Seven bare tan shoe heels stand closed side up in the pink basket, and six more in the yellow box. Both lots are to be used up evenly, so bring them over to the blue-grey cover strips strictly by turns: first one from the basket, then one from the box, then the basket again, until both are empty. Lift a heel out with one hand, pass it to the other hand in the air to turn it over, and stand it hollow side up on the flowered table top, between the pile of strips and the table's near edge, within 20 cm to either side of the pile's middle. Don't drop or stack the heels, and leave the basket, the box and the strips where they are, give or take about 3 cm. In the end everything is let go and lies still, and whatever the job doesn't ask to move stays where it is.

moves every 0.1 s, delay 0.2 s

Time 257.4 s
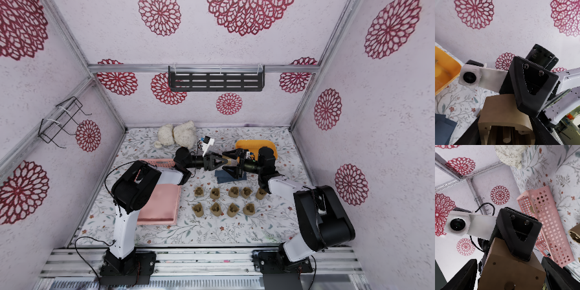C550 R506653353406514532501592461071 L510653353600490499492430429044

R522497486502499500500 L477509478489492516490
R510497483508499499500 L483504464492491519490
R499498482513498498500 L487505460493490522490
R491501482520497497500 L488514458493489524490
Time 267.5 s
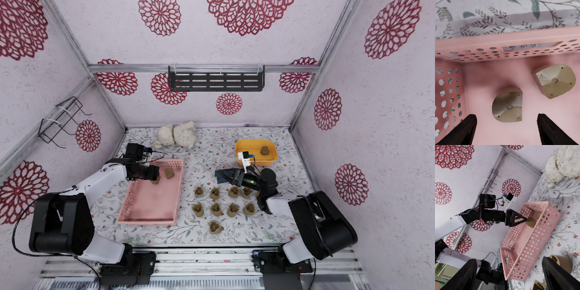C550 R502651337405496532513587547072 L416683352502592539600502492067

L502510501
L502508500
L501505501
L501501501
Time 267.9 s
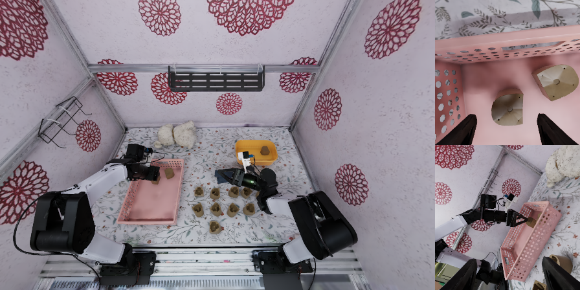C550 R502651337405496532513587547072 L416685352502592538600502491067

hold
hold
hold
hold
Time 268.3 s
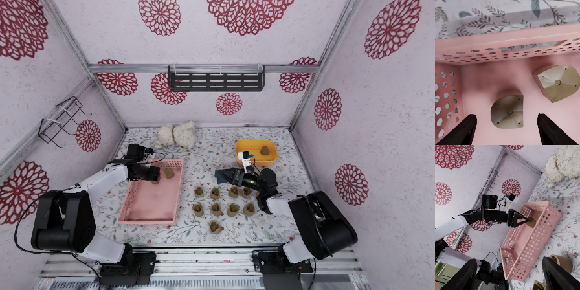C550 R502651337405496532513587547072 L416686352502592539599502490067

hold
hold
L499509501
L499517502
L499521502
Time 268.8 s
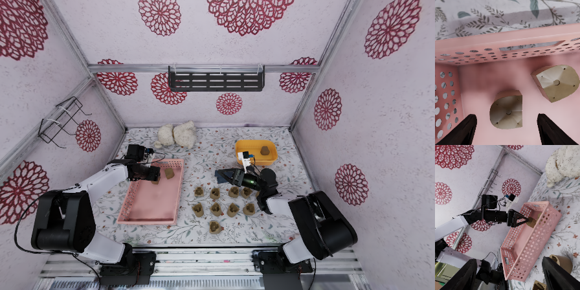C550 R502651337405496532513587547072 L416686352503592539599501490067

L500518503501500500500
L500515504503500500490
L500516505503500500490
L500515503502500500488
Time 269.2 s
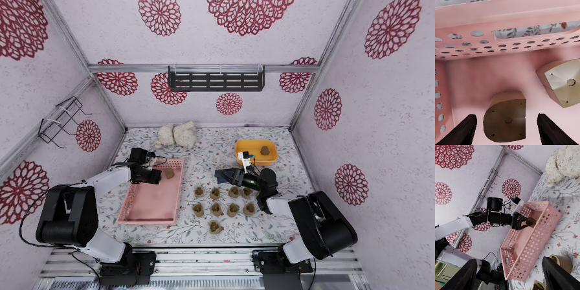C550 R502651337405496532513587547072 L416693351503593537599501490063

L499513502501500500494
L499506503501500500476
L500502503501500500479
L499498502501500500487
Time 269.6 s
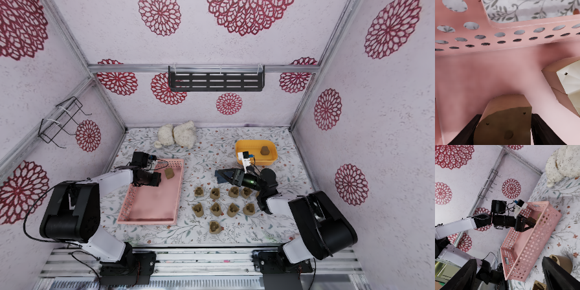C550 R502651337405496532513587547072 L416698351503593536599501489044

L499496500501500500487
L499481503504500500487
L499466506508500500490
L499467506508500499490
L500460505509500499490
